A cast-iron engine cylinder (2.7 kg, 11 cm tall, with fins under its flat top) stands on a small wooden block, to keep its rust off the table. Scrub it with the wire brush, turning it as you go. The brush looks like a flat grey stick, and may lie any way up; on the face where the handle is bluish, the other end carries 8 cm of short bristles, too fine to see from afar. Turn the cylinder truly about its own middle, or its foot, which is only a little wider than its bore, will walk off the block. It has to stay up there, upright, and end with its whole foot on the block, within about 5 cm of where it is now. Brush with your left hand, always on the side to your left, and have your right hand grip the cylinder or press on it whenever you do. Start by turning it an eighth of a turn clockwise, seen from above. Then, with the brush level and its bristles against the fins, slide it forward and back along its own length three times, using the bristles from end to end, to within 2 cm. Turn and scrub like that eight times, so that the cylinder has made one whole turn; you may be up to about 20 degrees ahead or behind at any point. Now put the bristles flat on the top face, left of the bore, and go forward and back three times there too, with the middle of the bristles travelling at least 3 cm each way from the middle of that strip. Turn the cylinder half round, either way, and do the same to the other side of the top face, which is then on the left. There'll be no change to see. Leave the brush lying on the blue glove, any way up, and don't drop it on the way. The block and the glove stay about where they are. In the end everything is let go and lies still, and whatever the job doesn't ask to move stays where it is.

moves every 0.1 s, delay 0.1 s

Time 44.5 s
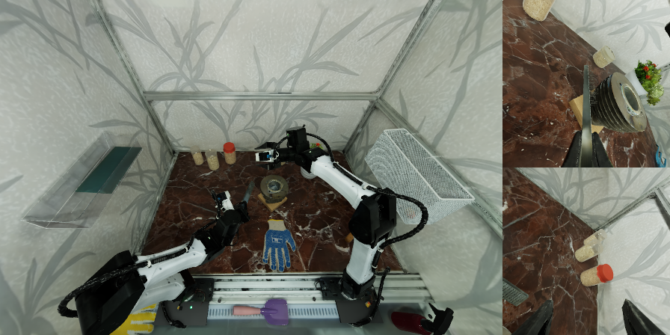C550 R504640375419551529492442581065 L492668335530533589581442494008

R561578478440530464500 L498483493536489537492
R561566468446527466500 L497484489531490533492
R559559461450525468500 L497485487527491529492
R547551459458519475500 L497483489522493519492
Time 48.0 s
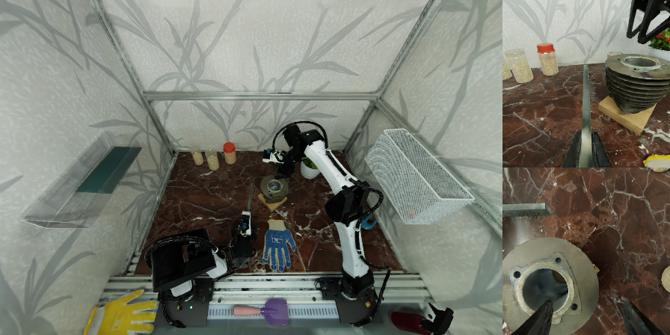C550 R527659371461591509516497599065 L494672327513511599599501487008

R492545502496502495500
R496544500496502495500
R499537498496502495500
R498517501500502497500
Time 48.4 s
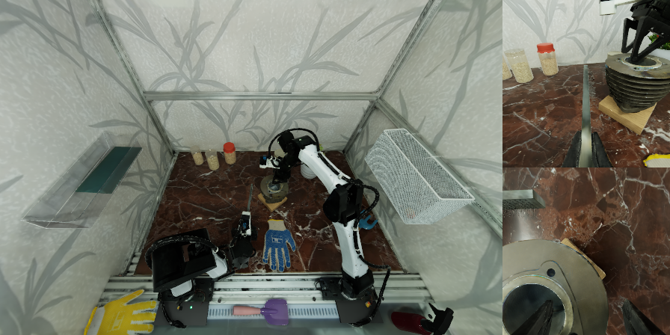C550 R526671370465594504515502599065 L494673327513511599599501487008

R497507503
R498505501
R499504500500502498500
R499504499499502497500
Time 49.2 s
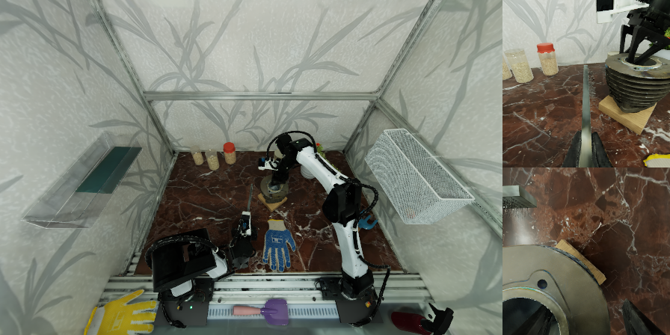C550 R524672371466594506516500599065 L494673327513511599599501487008

R502503499
R501503499
R501503499
R500503499
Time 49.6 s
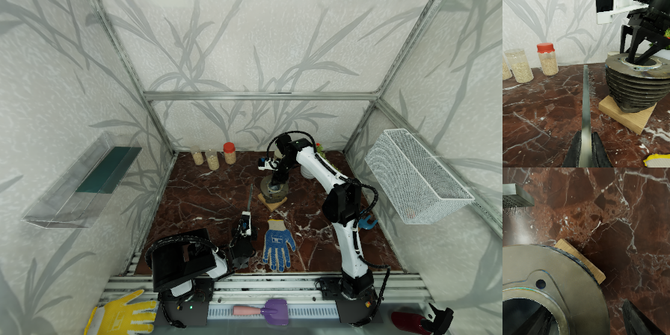C550 R525672371467594506517500599065 L494673327513511599599501487008

R500502499
R500502500
R500502500
R500502500
R500502501
R500502501
R500502501
hold
R500502501
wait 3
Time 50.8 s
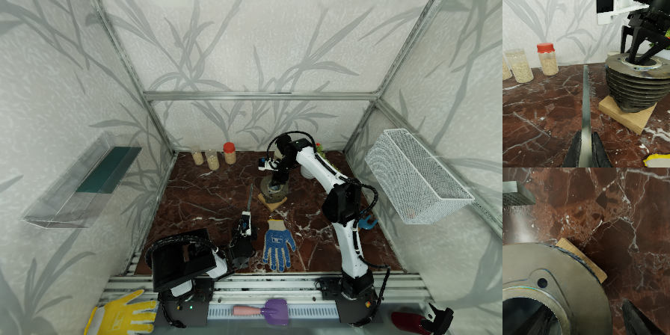C550 R525673370467594505517501599065 L494673327513511599599501487008

hold
R499500501500500501460
R499500501500500501460
R499500501501499500460
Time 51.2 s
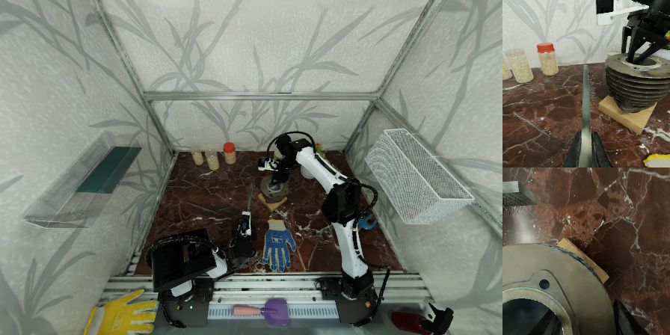C550 R525673370466594504517502599043 L494673327513511599599501487008

R499500503502499500460
R499500503502500500460
R500500504502500500460
R503504503501505499490 L500500500499501500492
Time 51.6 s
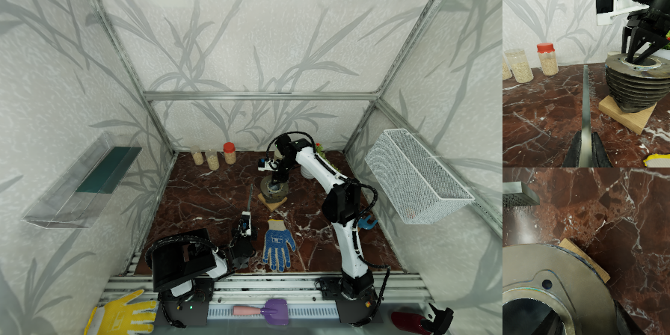C550 R525673370466594504517502599043 L494673327513511599599501487008

R507507502500510498490
R509507502500514498490 L499499500
R509507502500518498490 L499497500499502499492
R510507501500518497490 L499496500
R510507501500519497490 L498496500
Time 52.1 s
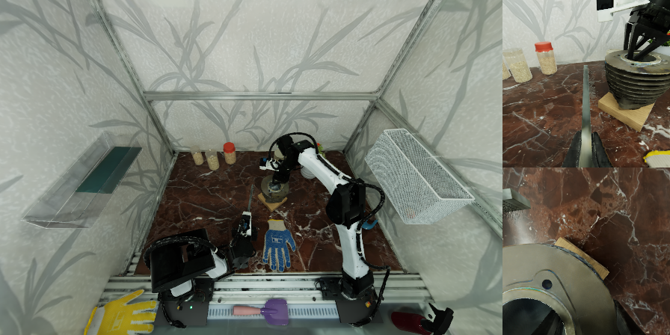C550 R527673370467594509531502595043 L495672326515512598599501485008

R509507499499519497490 L497500501499501500492
R508507499499520498490 L497502501
R507507498499520498490 L498501501
R508508498499521497490
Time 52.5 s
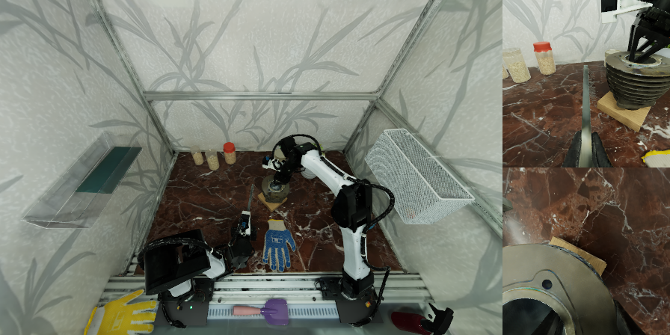C550 R529673369469594513544502590043 L494673327516513598599502484008

R507508497499522497490
R507508497499523497490
R508508496499523497490
R508508496498524497490
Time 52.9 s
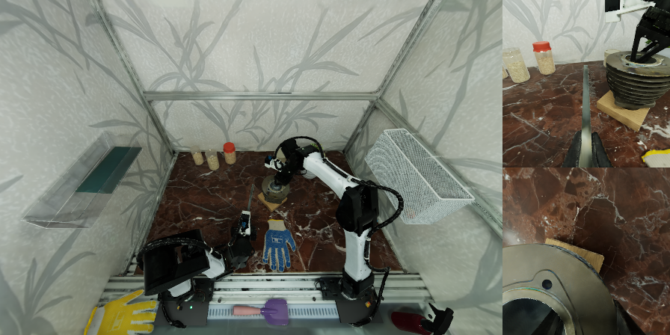C550 R531673368471594518557502582043 L494672327516513598599501484008

R508508496498524497490
R509508495498524497490
R510508495498524497490
R511508494498525497490
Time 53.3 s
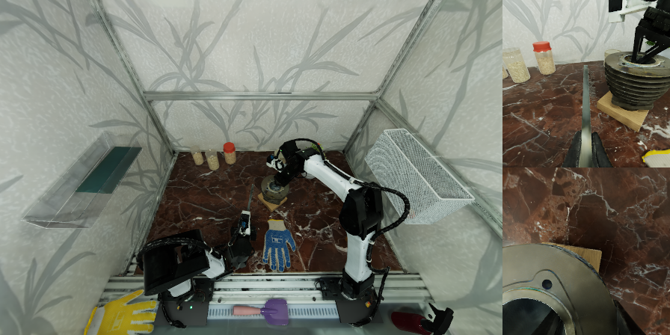C550 R532673367475594522570502571043 L494672327516513598599501484008

R511508496498520497490
R510508497498515497490
R510508498498511497490
R509508497498509497490
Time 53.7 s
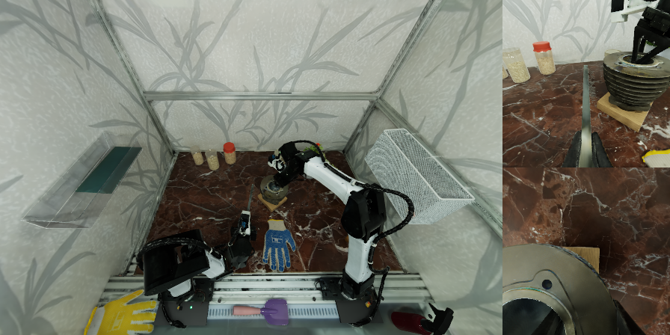C550 R532673367477594525577502564043 L494672327516513598599501484008

R509508497498508497490
R509508497498508497490
R509508498498508497490
R509508498498508497490
R508508496498508497490 L508500497
R508508495498508497490 L516500495
R509508495498508497490 L527500493
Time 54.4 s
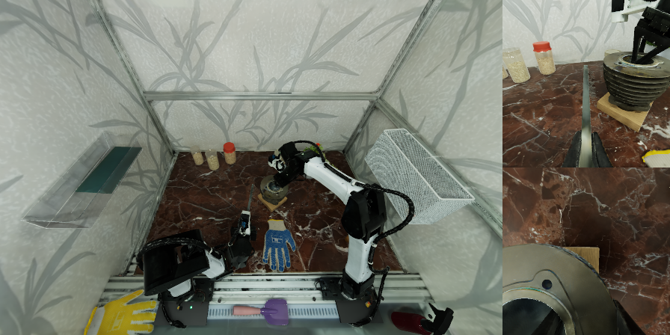C550 R532673367477594525577502563043 L495672326516513598599501484008

R509508496498507497490 L534501492
R509508496497507496490 L527504505499500501492
R508508496497506496490 L520504518499502502492
R508508496498506496490 L523505539498506502492
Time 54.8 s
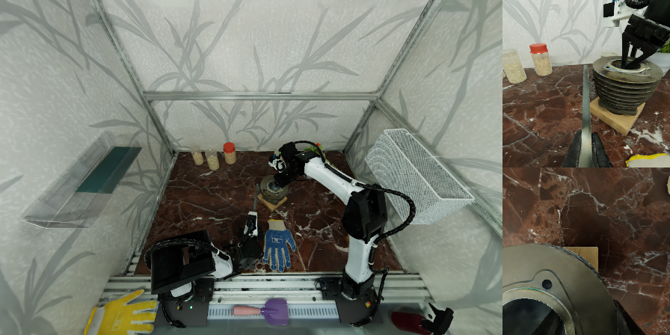C550 R532673367477594526579502562043 L501671327513511599599500487008

R508508496498505496490 L529505554498510502492
R508508496498505497490 L526507552498509503492
R508508496497505496490 L522508542498508504492
R508508496497505496490 L514507510499505503492
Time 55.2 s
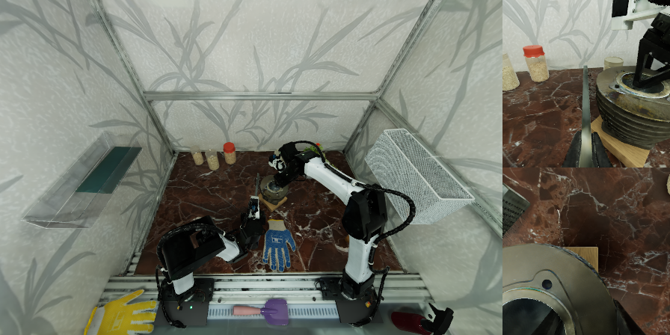C550 R532673367478594526579502562043 L503671345513512598599498488008

R508508496498505497490 L507505487499502502492
R508508496498505497490 L499505459500499502492
R508508496497505497490 L493503440500498501492
R508508496497505496490 L493498442
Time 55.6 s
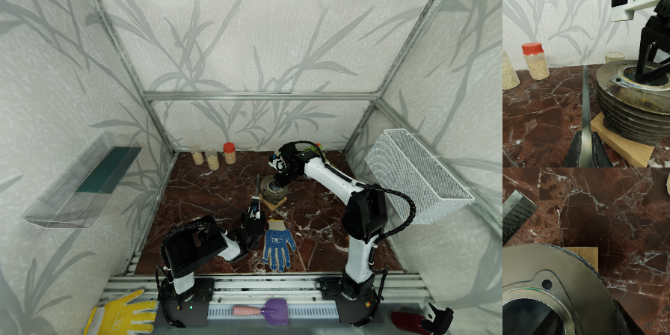C550 R532673367478594526579502561043 L502674336512514598599503488008

R508508496497505496490 L496495454501499498492
R508508496497504496490 L506496486501503498492
R508508496497504496490 L515499509500507499492
R508508496497504496490 L522500536499509500492
